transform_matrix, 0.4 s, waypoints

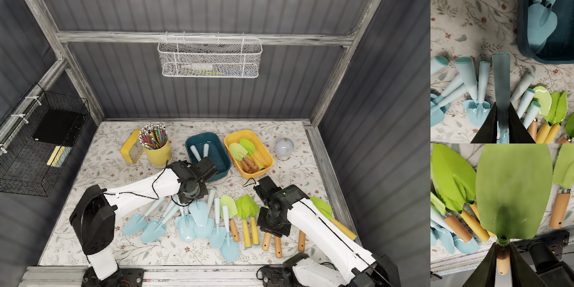R 138 -233 95, -1 0 -100, -36 -93 1, 22. L 272 36 93, 26 -2 -97, 32 -94 11, 18. Camera -106 -40 893, 62 -1 -79, -1 -100 0
right matrix: 0.935 -0.355 -0.010 0.138 -0.355 -0.935 -0.002 -0.233 -0.009 0.005 -1.000 0.095; gripper: 0.022
left matrix: 0.910 0.324 0.260 0.272 0.340 -0.940 -0.019 0.036 0.239 0.106 -0.965 0.093; gripper: 0.018

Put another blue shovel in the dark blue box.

right matrix: 0.934 -0.357 -0.001 0.137 -0.357 -0.934 0.007 -0.233 -0.003 -0.006 -1.000 0.103; gripper: 0.000
left matrix: 0.903 0.324 0.283 0.272 0.350 -0.936 -0.045 0.034 0.250 0.140 -0.958 0.108; gripper: 0.000
